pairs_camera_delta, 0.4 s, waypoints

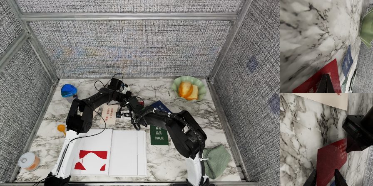R -28 127 975, -16 8 98, 1 -100 9, 31. L -31 60 1081, 79 28 54, 60 -52 -61, 0. Camera 888, 0 -64 -77

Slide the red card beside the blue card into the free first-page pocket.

R: position x=-1 y=-1 z=+0 rotation rx=+0.2 ry=-0.2 rz=+0.2 grip=-1 | L: position x=-1 y=+4 z=-1 rotation rx=-1.0 ry=-0.3 rz=+0.3
